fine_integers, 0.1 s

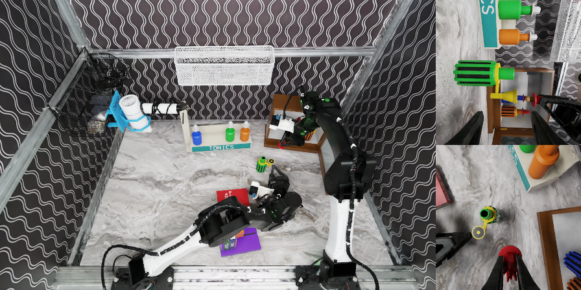R 469 -212 163, 13 42 -90, 95 -30 0, 15. L 373 -170 83, 99 10 -2, 2 1 100, 58. Camera -122 51 888, 62 1 -78, 0 -100 -1
46859,-21226,16296,-22743,-16735,-5331,1483,37273,-17016,8258,11681,13051,12663,5822

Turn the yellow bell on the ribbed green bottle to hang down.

46857,-21216,16305,-22743,-16723,-5335,0,37359,-16991,8113,11836,12964,12720,5852
